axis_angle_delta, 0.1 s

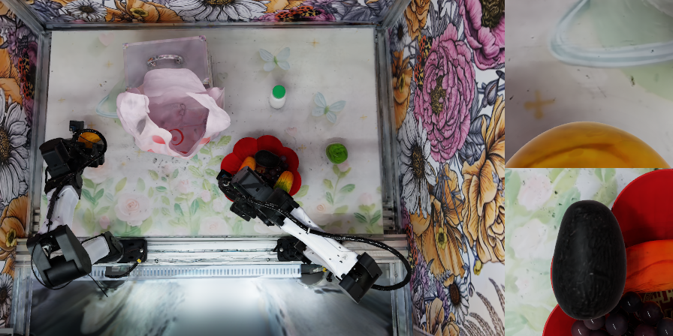R 163 -104 165, 21 34 -91, 85 -53 0, 82. L 338 371 79, 70 -9 -71, -13 -99 0, 75. Camera 36 -125 1410, 16 0 -99, -1 -100 0

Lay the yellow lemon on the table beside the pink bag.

right position: 0.2 0.3 -0.7; rotation: 0.84 0.17 -0.52 0.3; gripper: 8.0
left position: 0.1 0.0 -0.4; rotation: -0.83 0.22 -0.52 0.1; gripper: 3.4
